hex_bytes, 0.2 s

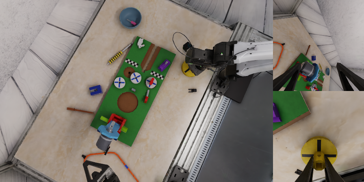R 286 804 231, -9 99 13, 80 0 61, 26. L -135 532 -177, -78 41 48, -7 -81 59, 89. Camera 845, 0 99 13, 100 0 0

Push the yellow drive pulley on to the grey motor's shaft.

8018037D67DF7FF815FFF8008008008008008000B8
